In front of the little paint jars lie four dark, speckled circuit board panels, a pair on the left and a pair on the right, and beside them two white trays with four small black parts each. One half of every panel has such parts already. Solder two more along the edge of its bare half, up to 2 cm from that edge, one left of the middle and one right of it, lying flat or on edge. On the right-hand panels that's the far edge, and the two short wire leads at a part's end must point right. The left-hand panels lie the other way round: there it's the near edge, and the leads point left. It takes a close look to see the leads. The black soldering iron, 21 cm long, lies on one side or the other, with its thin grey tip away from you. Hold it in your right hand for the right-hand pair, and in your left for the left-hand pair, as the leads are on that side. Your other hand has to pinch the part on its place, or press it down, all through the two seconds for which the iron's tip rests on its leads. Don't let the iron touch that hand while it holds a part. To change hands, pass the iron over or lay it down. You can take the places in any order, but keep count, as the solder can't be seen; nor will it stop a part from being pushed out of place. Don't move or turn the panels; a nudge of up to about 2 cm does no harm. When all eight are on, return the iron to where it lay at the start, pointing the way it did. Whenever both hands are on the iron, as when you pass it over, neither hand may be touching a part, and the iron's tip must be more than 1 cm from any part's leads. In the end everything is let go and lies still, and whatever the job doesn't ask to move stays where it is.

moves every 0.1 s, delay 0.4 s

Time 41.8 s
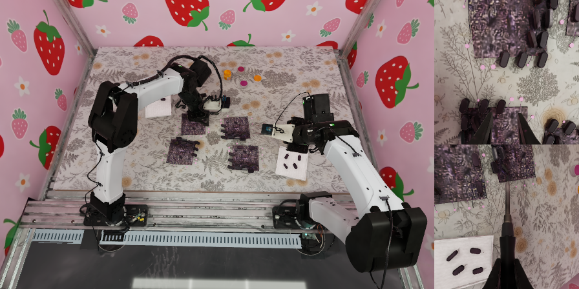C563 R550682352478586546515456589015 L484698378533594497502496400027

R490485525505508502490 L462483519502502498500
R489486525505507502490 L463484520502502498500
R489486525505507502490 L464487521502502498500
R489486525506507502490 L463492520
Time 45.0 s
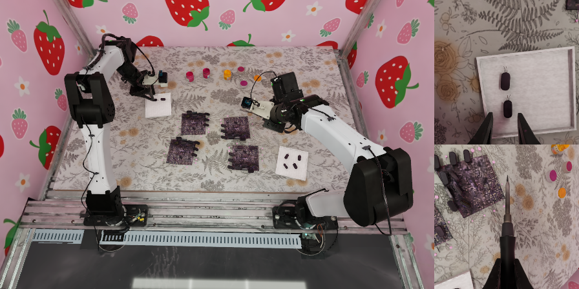C563 R538680369485585551532455584015 L431702408536593500502500400027

hold
hold
L501503501500499500500
L501506501
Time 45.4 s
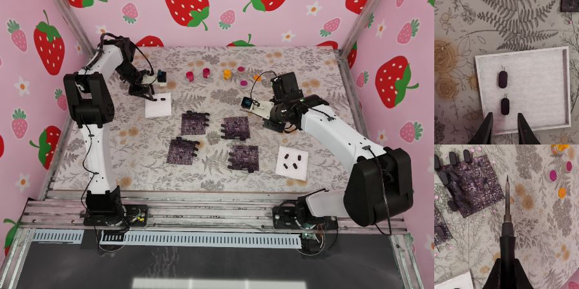C563 R538680369485585551532455584015 L431701408537593499502498400027

L502509501500498500500
L502511501
L502513500
L502513500
L502512500
L502512499
L502511498
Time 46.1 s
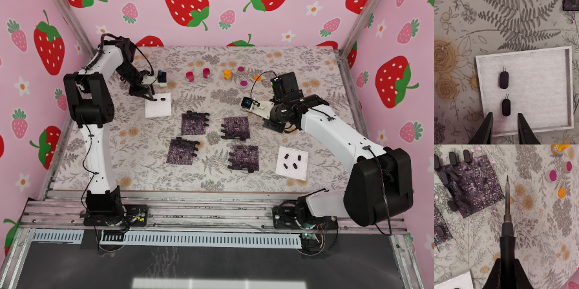C563 R538680369485585551532455584015 L431702408537593500502499400027

L502510498
L502508499
L502508499
L502507498
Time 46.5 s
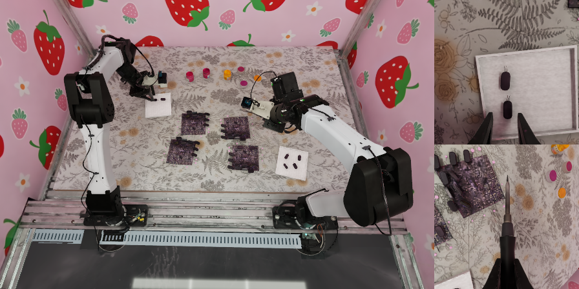C563 R538680369485585551532455584015 L431704408537593500502499400027

L502505499
L501503499
hold
hold
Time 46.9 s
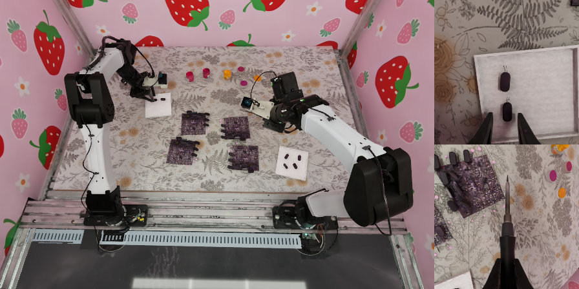C563 R538680369485585551532455584015 L431705408537593500504499400027

hold
L500499500500500501473
L500499500500500501473
L499499500500500500491
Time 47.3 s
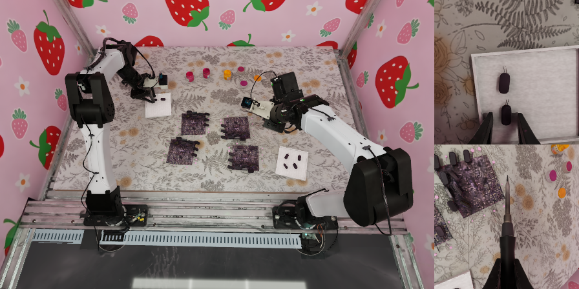C563 R538680369485585551532455584015 L431706408537593500504498400027

L499499500501500500492
L499499500501500501492
L500499500501500501492
hold
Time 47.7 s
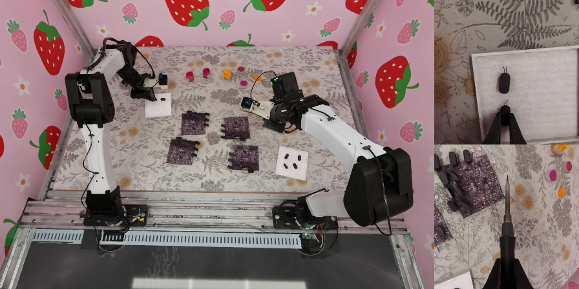C563 R538680369485585551532455584015 L431706408537593500505498400009

hold
hold
hold
hold
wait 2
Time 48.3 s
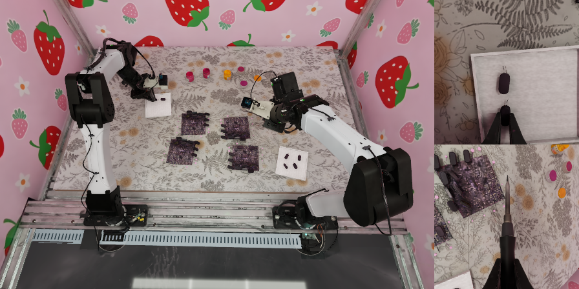C563 R538680369485585551532455584015 L431706408537593500505499400009

hold
hold
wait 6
R500502499 L499495500
R500504500 L499491500
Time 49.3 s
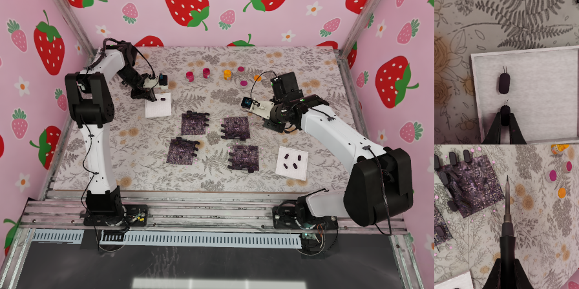C563 R538680369485585551532455584015 L431706408536593501505499400009

R500506500 L499484500
R500508500 L500477500
R500511500 L500467501
R500515499 L502460502
R500518498 L515467497
R501520497 L528477491
R500519498 L540485486
